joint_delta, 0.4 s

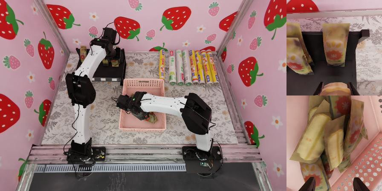R joints 66 112 85 -63 30 13, 227 -7 89, 46 -19 -87, 67 -56 48, 54. L joints -15 130 130 -57 -8 -10, 550 182 174, 55 -1 -84, -5 -100 -2, 32. Camera -167 -3 889, 51 1 -86, -1 -100 -1

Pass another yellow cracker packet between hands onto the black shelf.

R544595615406523721499 L500500500500500500498
